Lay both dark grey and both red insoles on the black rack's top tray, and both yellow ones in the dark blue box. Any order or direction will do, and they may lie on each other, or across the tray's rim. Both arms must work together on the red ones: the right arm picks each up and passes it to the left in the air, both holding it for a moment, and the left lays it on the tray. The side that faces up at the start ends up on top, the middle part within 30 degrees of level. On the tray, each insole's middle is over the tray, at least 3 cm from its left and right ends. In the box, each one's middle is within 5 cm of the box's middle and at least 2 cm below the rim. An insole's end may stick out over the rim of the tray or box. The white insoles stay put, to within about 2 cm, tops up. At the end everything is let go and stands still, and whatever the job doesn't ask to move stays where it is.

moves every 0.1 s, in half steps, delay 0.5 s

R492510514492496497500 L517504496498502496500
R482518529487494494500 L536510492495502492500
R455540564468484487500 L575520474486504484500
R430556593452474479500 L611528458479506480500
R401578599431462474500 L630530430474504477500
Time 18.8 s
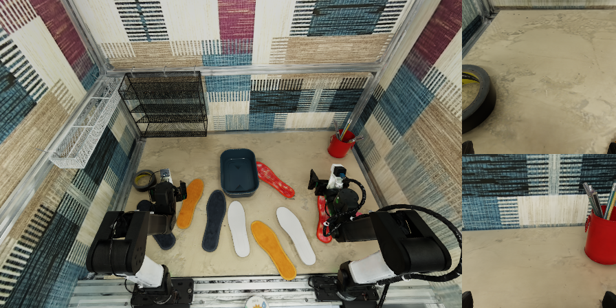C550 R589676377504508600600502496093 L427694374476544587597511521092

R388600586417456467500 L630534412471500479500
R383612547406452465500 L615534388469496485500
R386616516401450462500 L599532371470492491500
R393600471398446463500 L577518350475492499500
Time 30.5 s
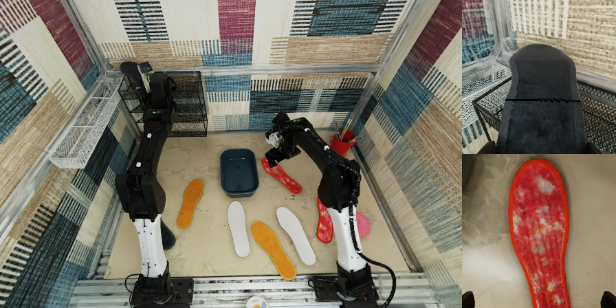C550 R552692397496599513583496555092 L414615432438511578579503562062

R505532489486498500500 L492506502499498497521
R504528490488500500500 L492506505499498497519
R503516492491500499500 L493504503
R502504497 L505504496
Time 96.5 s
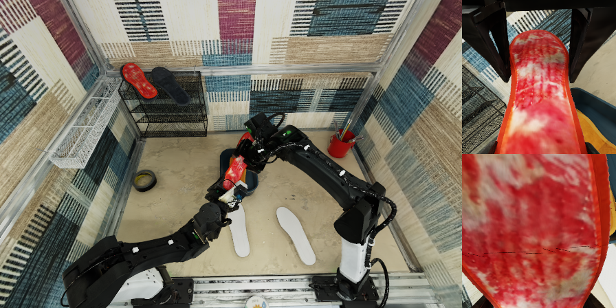C550 R504654370454583532577555467063 L496655355531505595575560472058

R518484490503494492500 L480580509482488533490
R536460480503494492500 L481578500480490532490
R555436468503494492500 L478572493481490531490
R584426456503492492500 L464548494482492524490
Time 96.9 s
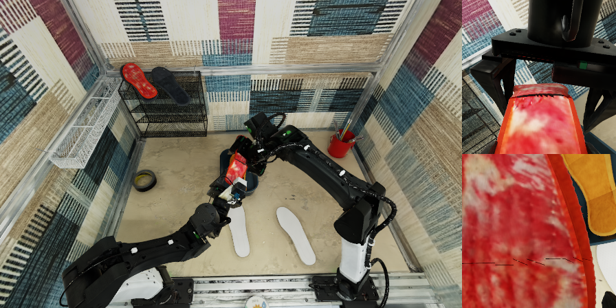C550 R503653371452582532574557464092 L499644353537490592583549473058

R611420447505492492500 L450522497486492519490
R646438443511488486500 L418486515488488511490
R675472446516488475500 L383462536489478507490
R695514463526482450500 L340442544490464501490
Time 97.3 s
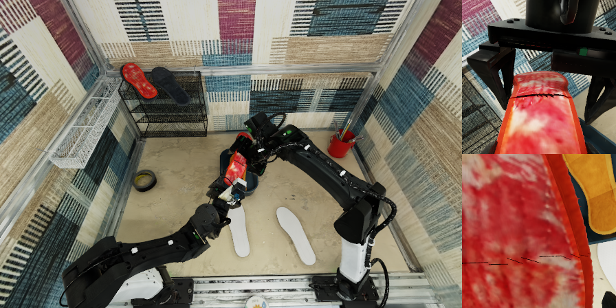C550 R504652370453582531574556463092 L497647354534494594581552474058

R681532471537466436500 L347428530489472498490
R648538470545442424500 L379438502486488500490
R642544468546428415500 L397452492479494503490
R643538471545426413500 L428458514480492502490
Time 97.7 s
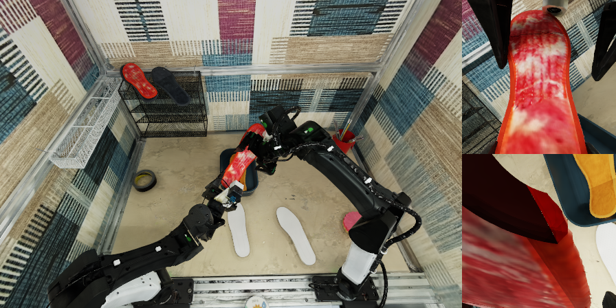C550 R517641362448579532573561469093 L489642353534494594580554474058

R642534473541424412500 L456456541480488497490
R606518477533436429500 L484452589485482490490
R579508483524448442500 L498458628487474487490
R546498491515464460500 L497462656495464478490
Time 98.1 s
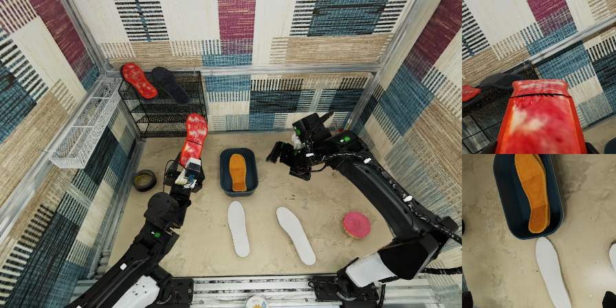C550 R542648359466586538590541488093 L459619355511481598589546499058

R530494493510476473500 L490456659505456473490
R523492493507484481500 L489464658515450465490
R520492491505488484500 L489464654524448458490
R518492490503490488500 L494500649525448457490
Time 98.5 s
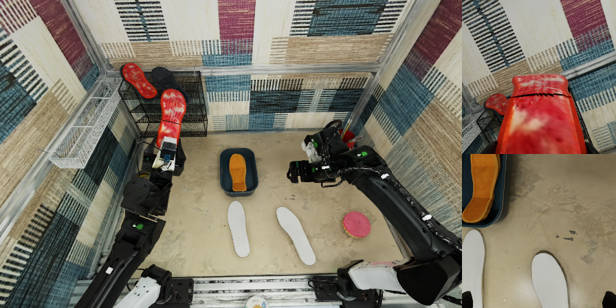C550 R559654355482588544598511518093 L453603364501478597591540508058

R518492490503490488500 L493536647519450458490
R516492489502492489500 L483556633510458469490
R512494489500494493500 L475558623504464479490
R507498493 L465550610496472488490
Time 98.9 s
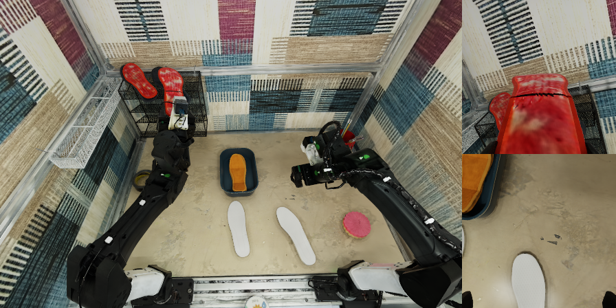C550 R560655356485587546597504525093 L453598392474474593591525532058

R503500495 L457546607490476494490
L462554599474486493490
L476568596460494492490
R498496503 L494584578445502487490
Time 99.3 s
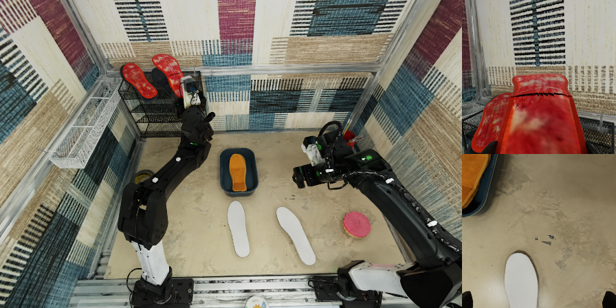C550 R562654355487587547596499529093 L453603414450470581585502553058

R498496503 L504596566435504483490
R498496503 L503610544429504482490
R498496503 L498622529428502483490
R498498503 L496628521431500490490
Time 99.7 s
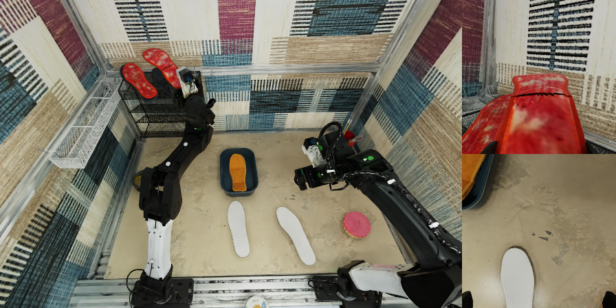C550 R563654354487588546595498530093 L445601426438470573578491562058

L496626518439498495490
L496618518448498500490
L498608518455500505490
L499590516461500506520
